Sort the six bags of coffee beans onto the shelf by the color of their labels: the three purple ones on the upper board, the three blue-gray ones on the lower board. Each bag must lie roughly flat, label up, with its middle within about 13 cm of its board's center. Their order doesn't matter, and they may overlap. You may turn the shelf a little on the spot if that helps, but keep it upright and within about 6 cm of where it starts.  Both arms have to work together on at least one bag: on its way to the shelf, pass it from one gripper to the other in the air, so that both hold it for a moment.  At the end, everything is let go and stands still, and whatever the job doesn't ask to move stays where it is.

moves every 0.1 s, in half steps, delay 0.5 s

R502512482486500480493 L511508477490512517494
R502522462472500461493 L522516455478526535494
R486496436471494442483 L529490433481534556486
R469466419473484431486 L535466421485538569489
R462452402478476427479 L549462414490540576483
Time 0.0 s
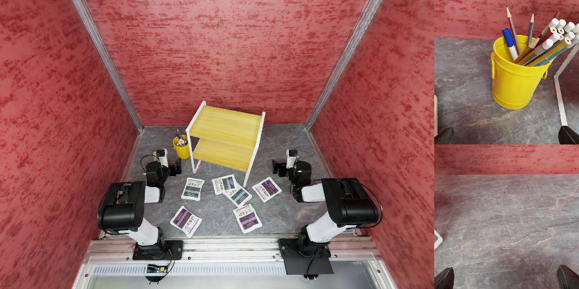C550 R585693387489535593599505510089 L441690386514532594599486490089

R467454388480474423486 L558472412490538579488
R475472371478474420479 L564488413489534581482
R479482360478474417486 L563492416491532580488
R485488358483476424486 L569492424495528579481
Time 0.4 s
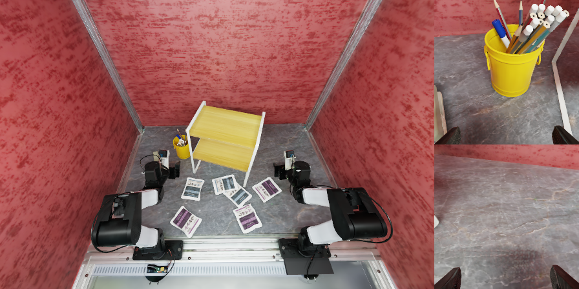C550 R582691379494544589598486514070 L444686379517539591598505480073

R492490361490478431492 L571490430501526578487
R497500375493480439500 L581502435504526575491
R502506388497482443500 L584510438508526573500
R505510403501484450500 L587522446508526570500
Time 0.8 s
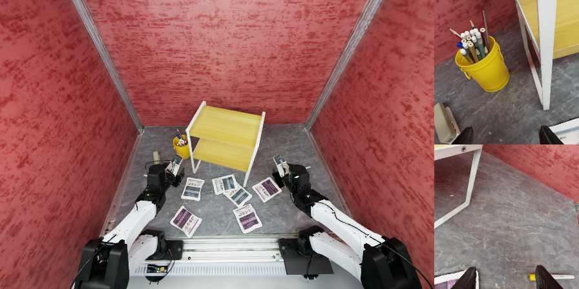C550 R571679362492547588584455531043 L458681365523546586582538458050

R504514412503484456500 L592528454509528567500
R496524412503480459500 L594540467506528564500
R485532410501474460500 L596546476507530561500
R469558397494464460500 L580542492506528550500
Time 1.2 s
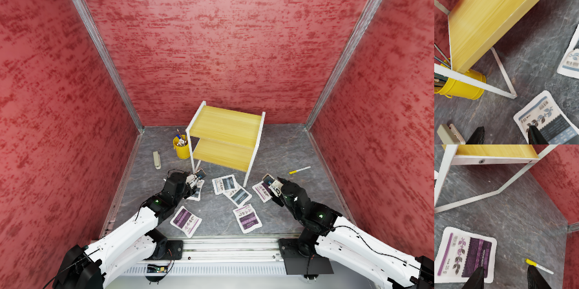C550 R561676340484550585559436549036 L476682351525554580551563441035

R456578386488458462500 L569540500504526544500
R461582400489456461500 L545532508502518530500
R467582413491456460500 L533524511499510520500
R485562447498468470500 L521506509501506509500
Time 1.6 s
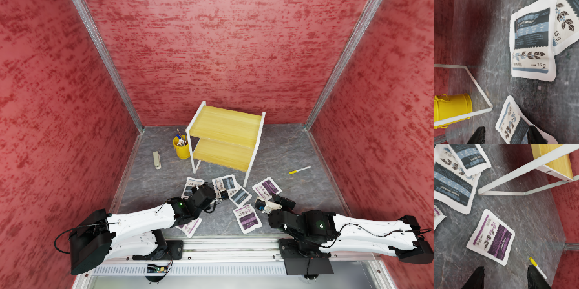C550 R553682323477557579529427561036 L493694342520565573510573433035

R501550470506476471500 L517494507
R510530490508488480500 L515486507
R512514499505494487500 L515484507
R511504502503496493500 L515484507
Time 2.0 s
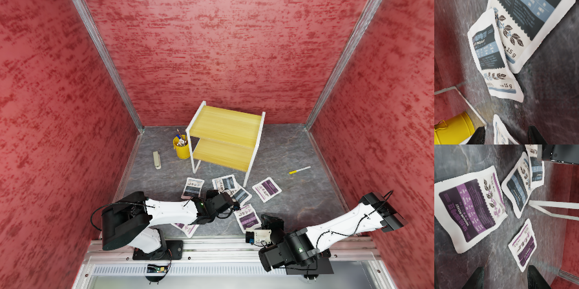C550 R544697304472567569490427567036 L500704341513571569485570430035

R512500504503498493500 L515484507
R513500505503498493500 L512486506
R513500505505498494500 L507492503
R513500505505498494500
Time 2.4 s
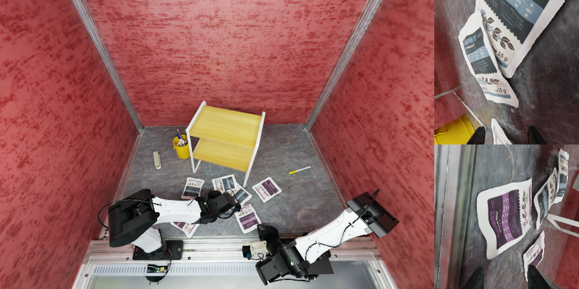C550 R543702301473568568480427565036 L501705341512571569484570430035

R513500505504498495500
R509498506
R506498505
R502498503
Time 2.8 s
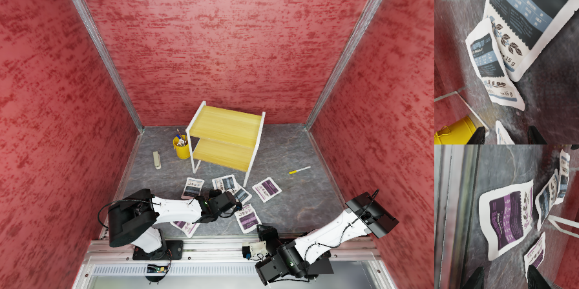C550 R543702301473568568479427565036 L502703342514570570485571431035

hold
hold
hold
L505520511
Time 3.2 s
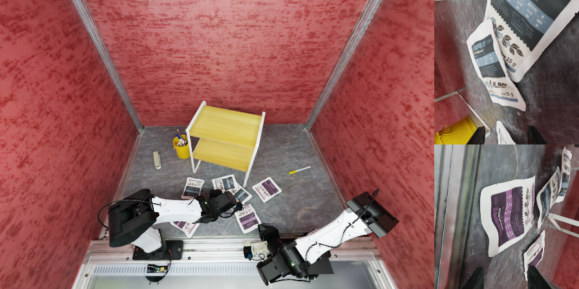C550 R545702301474568568477427564036 L502703342514570570485571432035

L512538524
L511542526
L509534523
L508516519501500494500
L506514513500500493500
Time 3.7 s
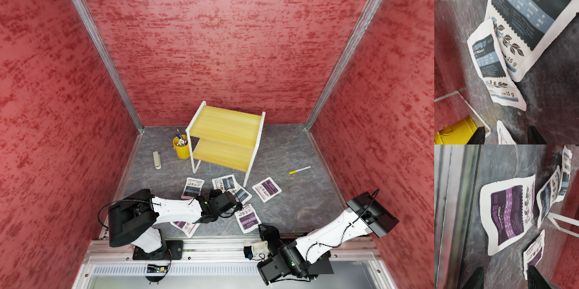C550 R545702301474568568477427564036 L503704342514570570484571432035

L501516509
L500518507
L497520507
L495522506
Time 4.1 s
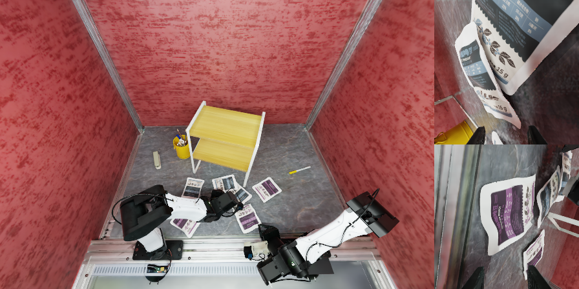C550 R545702301474568568477427564036 L504709345512570571483572432035

L495520511
L496520512
L497518520
L500514524
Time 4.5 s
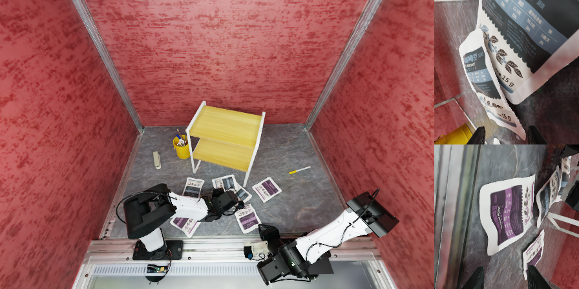C550 R545702302474568569477427564036 L506710346514569571485573433035

L505508528
L511504529
L510500517502502496465
L505500507505502497465
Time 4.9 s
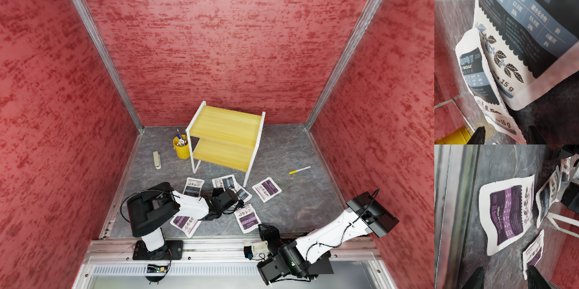C550 R545702302474568569477427564036 L505712348513569571484572433035

L499496498509502496486
L488510484505506504500
L487500482510506503500
L487486485514504502500
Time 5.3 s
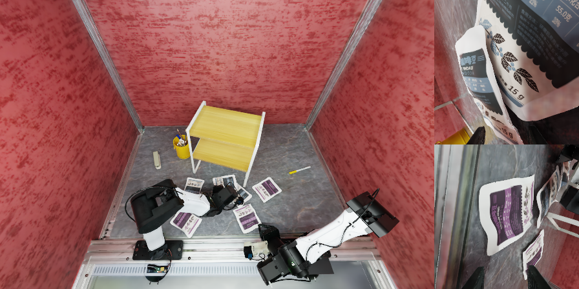C550 R545702302474568569477427564036 L506713353513569571485572433014

L486466483511502502500
L486446480507502500499
L486434483
L483438483
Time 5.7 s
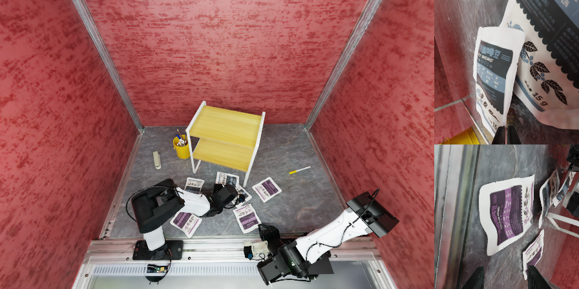C550 R545702302474568569477427564036 L507710354515562577488578439001

L484464487
L487484492
L489496495
L492496499
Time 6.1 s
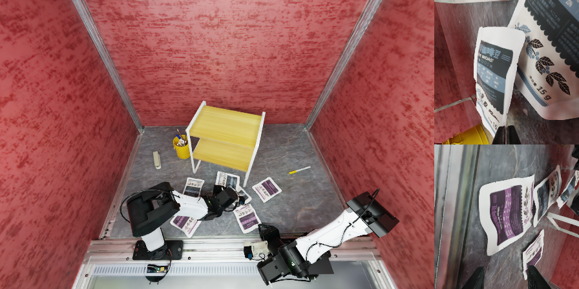C550 R545702302474568569477427564036 L507702352517558579488581443001

L494492499
L497490500
L497490500
L498490501
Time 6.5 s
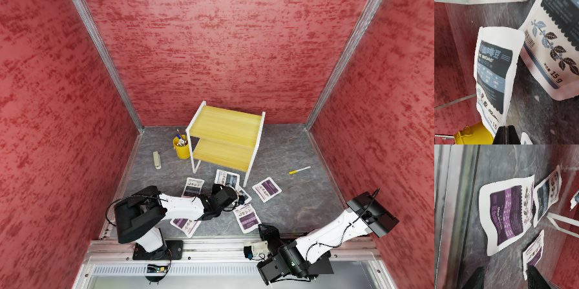C550 R545702302474568569477427564036 L506700350516559579485580442000

L500494500
hold
hold
hold
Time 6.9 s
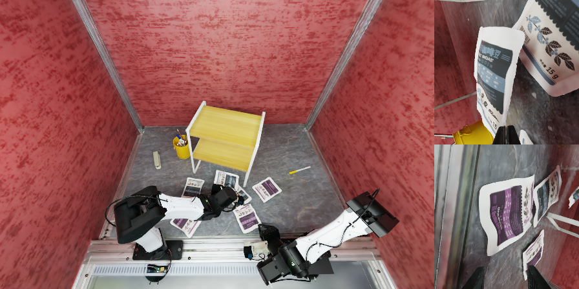C550 R545702302474568569477427564036 L505699350515560579485580442000

L499524498497500500500
L499548496496500501500
L498570494494500502500
L495594489491500504500
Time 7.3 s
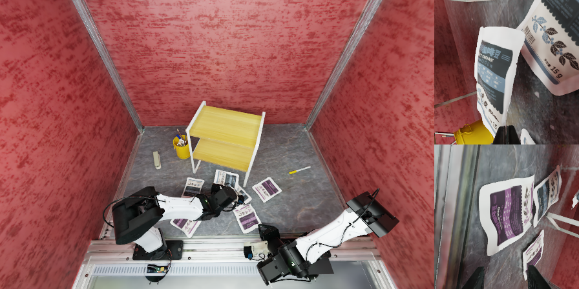C550 R545702302474568569477427564036 L505699350516559579487581442000

L494578495480502507535
L501552502472502505535
L503526490476502500522
L499520474481502501500
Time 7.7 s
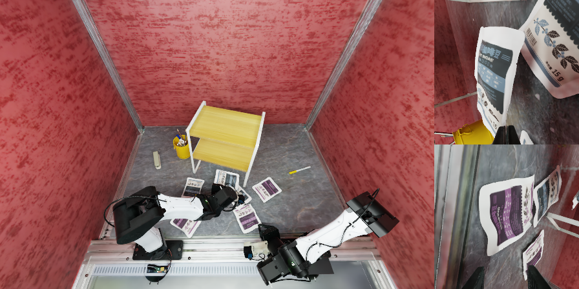C550 R545702302474568569477427564036 L505703350515560579487580441000

L486520453485504506500
L483510446489504505500
L482480454491502504500
L480460465492500506500
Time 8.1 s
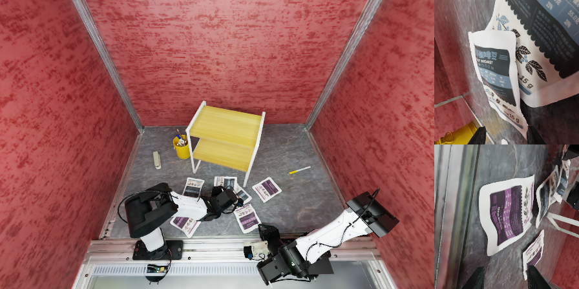C550 R545702302474568569477427564036 L506708351514565574487576436034

L478472479493498507500
L485488489496500508500
L487510492495500511500
L487518492495500511500
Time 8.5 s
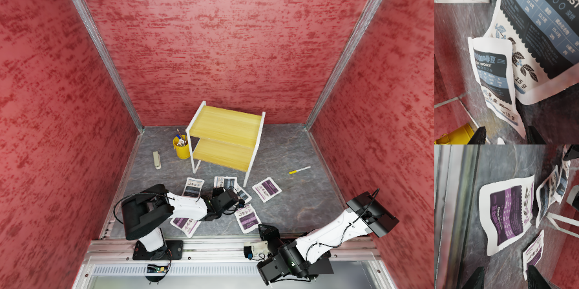C550 R545702302474568569477427564036 L506706345516568572487574433034

L491514494496500508500
L495512496496502505500
L498510497
L500508497
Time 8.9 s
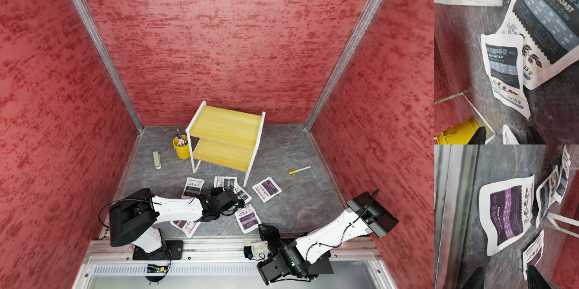C550 R545702302474568569477427564036 L505701343515569571487573433034

L500508497
L500508497
L500506497
L502504499
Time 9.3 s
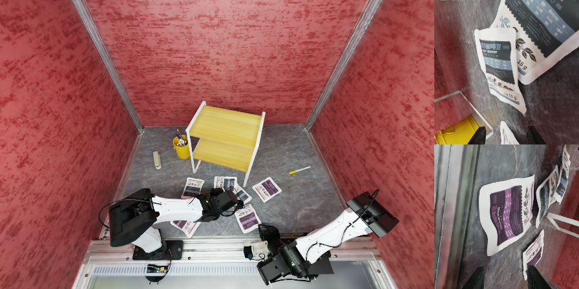C550 R545702302474568569477427564036 L504702343514570571486572432034

hold
hold
hold
hold
hold
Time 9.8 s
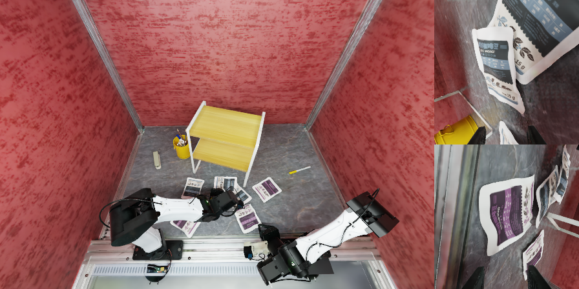C550 R545702302474568569477427564036 L503702343513570570486571431034

L501524519503510500500
L501546536502520499500
L501552536502518499500
L502540528502514499500
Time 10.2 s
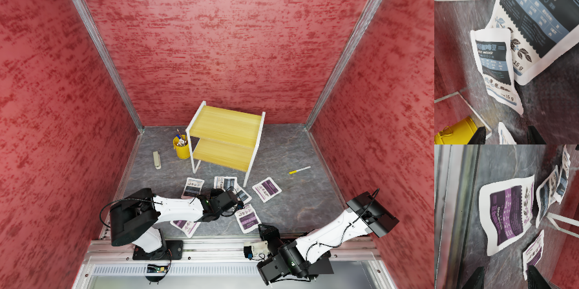C550 R545702302474568569477427564036 L504702342514570570485571431034

L519514516505510494500
L518504512504508492500
L510506507503504493500
L503512508
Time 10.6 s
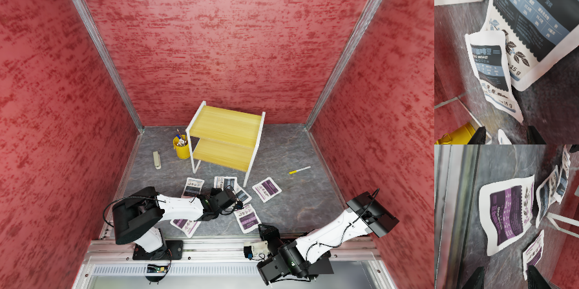C550 R545702302474568569477427564036 L502709346515572568480569431034

L499514508
L497516510
L496514512
L499512516
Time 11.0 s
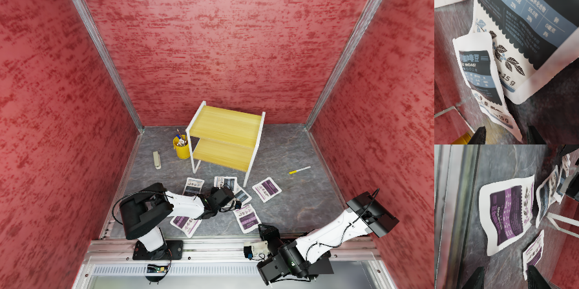C550 R545702302474568569477427564036 L505711348520571568478571433034

L502510523
L506504530
L508504531
L506504530
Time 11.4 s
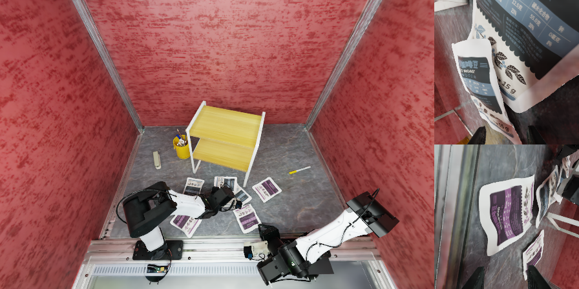C550 R545702302474568569477427564036 L505712349520571568478571433034

L504502517504500499466
L500500507506500498466
L500492500512500496486
L485512479506504505495
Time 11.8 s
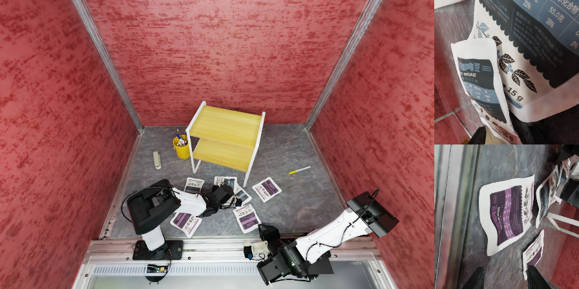C550 R545702302474568569477427564036 L506713353520570568479571433034

L484502477511504505500
L484488482514504502500
L484466482510502503500
L484446482507502503497
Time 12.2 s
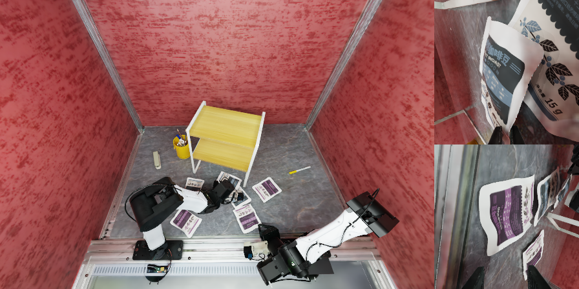C550 R545702302474568569477427564036 L508710358522565573484576437005

L488432484
L488430486
L490454493
L493472497
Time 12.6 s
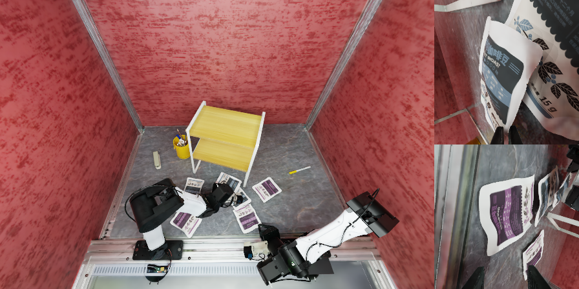C550 R545702302474568569477427564036 L507709354523562575481579441003

L494484499
L497484500
L500480503505496497498
L501480504505496494498
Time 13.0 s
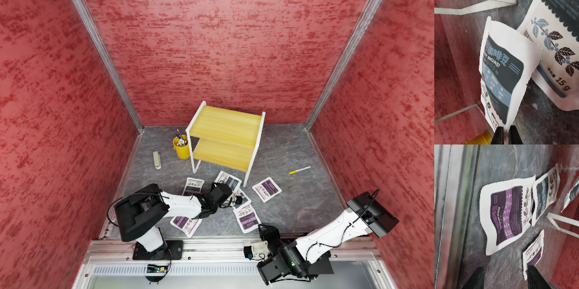C550 R545702302474568569477427564036 L506701352524561576481579442003

L503482505505496494498
L505488504504498495498
L504492502
L504496502
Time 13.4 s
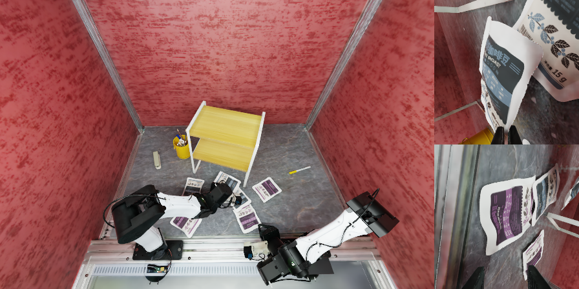C550 R545702302474568569477427564036 L505701352522562575479578442002

L504496502
L504496502
hold
hold
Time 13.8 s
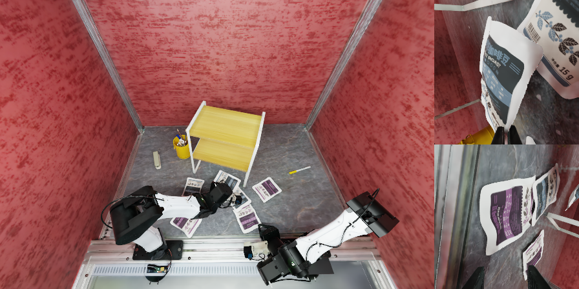C550 R545702302474568569477427564036 L505700352522560577480580443002

hold
hold
hold
R495524506 L468506479485490503499
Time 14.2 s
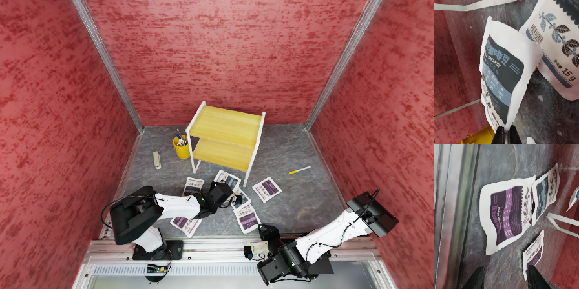C550 R545702302474568569477427564036 L505699352522560577481580443002

R492548513 L434510456473480507499
R492552516 L407490434464474508498
R486542512 L391474418461472508498
R479522505 L390454414463476507499
R480516502 L393444412463480507499
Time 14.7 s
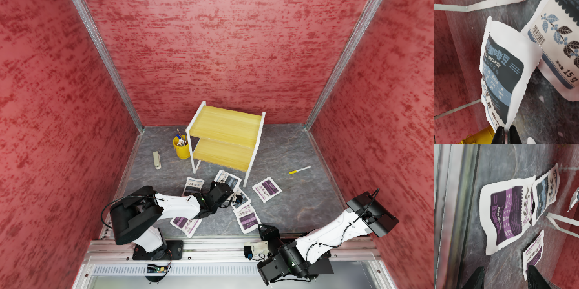C550 R545702301473568568477427564036 L505699352522560577482580443002

R488514504 L422418428472496502499
R493514505 L449394445483510500499
R495514506 L517384510509526491499
R494514509 L575386567528536485499
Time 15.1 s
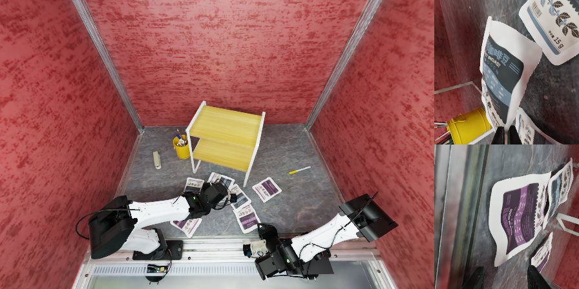C550 R544709304474568569477427564036 L493687343517567572496573432002

R494514512 L602442609531536492499
R490514514 L616480626532534497499
R488512518 L605518617523528501499
R485510523 L586534603518522502499
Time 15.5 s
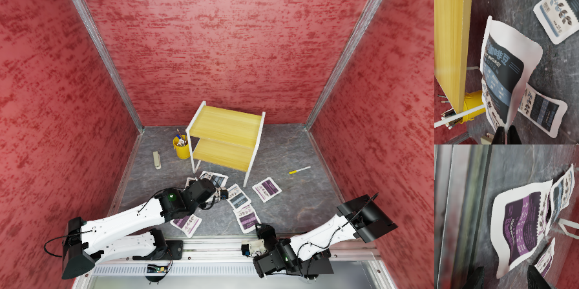C550 R543711305473568568478427564036 L490663339527564572504574433002

R486506525 L561528582512514499499
R482504523 L543528568506508498499
R487502509502494499465 L529524551504506499499
R489500498506494501465 L521524539502504499499
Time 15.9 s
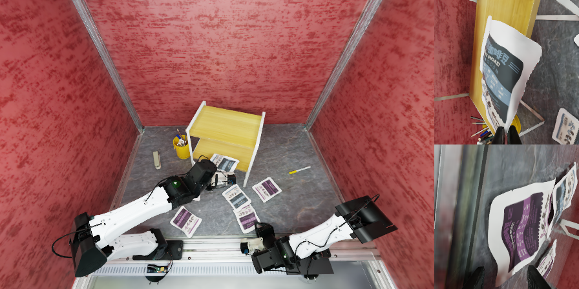C550 R543712307474568569478426564036 L502663356534557575497580440002

R491494491510494503486 L513530525496504505499
R498498487507496503491 L506538515493506510499
R501492484508498504493 L503520518495504506525
R505484487510500503494 L501504522496502505525
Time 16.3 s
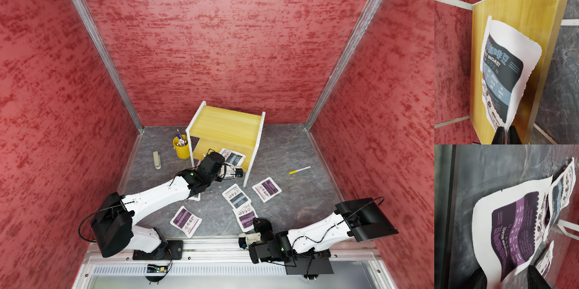C550 R542712313475565572479424562012 L508669368535555576496582443002

R507468485506500501494 L501502519498502504517
R508454484 L503510510496502505500
R507446483 L500528503494504509500
R510446483 L498532501493504510500
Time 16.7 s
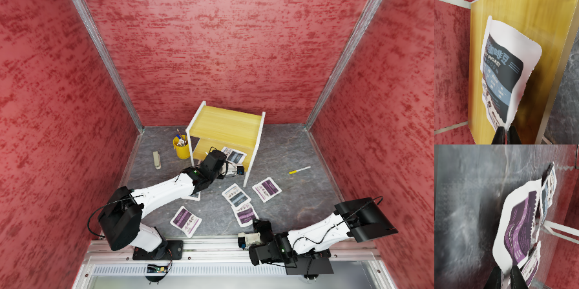C550 R541709312471559576480419555007 L509671370535556575496581442009

R512466489497502495497 L498532501493504510500
R514484495498502494497 L498532501493504510500
R510496497498502494498 L498526501493504507500
R504498495 L499516498496502505500
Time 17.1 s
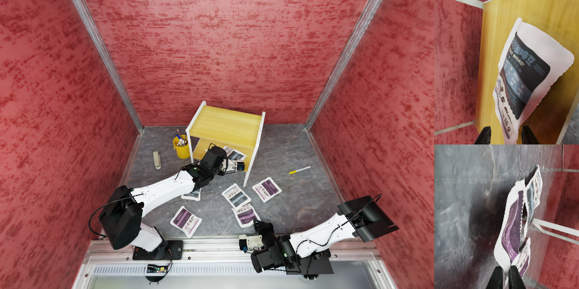C550 R540703310469555577482417552004 L510667372535553577499583444025

R500498493 L502504499
R497498492 L502500499
R495498493
R497500495
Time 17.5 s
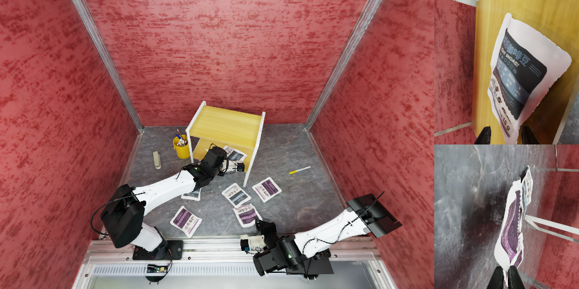C550 R542699310471556578480417552003 L509671372534557575495581441025

hold
hold
hold
hold
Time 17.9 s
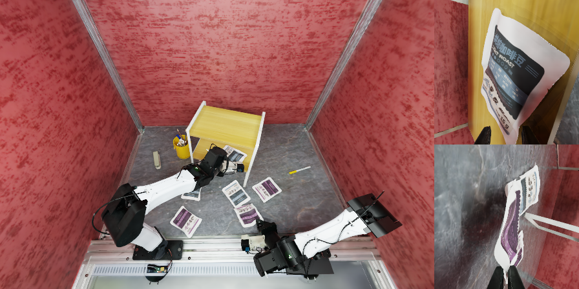C550 R542698309471556577481417553003 L509671372534557575494581441025

hold
hold
R506502501500496493498 L495496469500508500500
R510504500501494484498 L491490435498516501500
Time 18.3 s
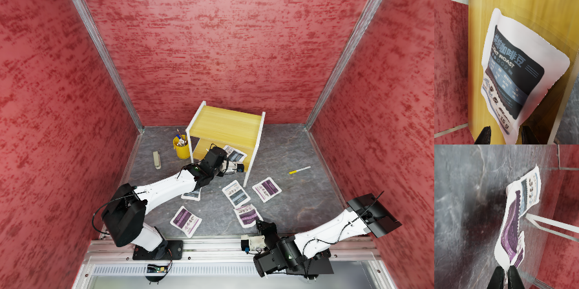C550 R542698309471557577481418553003 L509671372534557575494581441025

R505480507498486484498 L490472399508544494510
R496452512495482486498 L491456374520570486510
R471406525492476503498 L484452377530586484510
R452374536492472513498 L486450390539592482505
R440366547502464516498 L471458393540588487500
R433366550509458516498 L464466381538586488500
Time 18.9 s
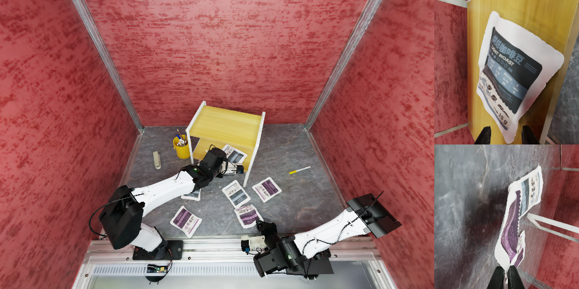C550 R543699308472558576475419553003 L508669366539557573491581442030

R424374556522450514498 L462464385535574490500
R417370559533446516498 L465464392530564491500
R417368566546442516498 L471472425523542494500
R418364571557438518498 L472484454515522494500
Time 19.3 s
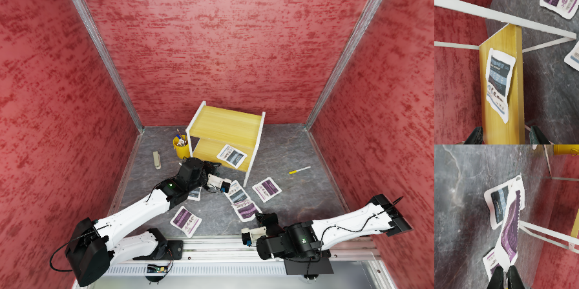C550 R538681314461559571480420556003 L502662351568543560480589460039

R433378567560442516498 L486504470505512497500
R442392561561448513498 L495516479500508500500
R463424548546464509498 L501526484494508502500
R484452543532480507498 L499526488494506502500
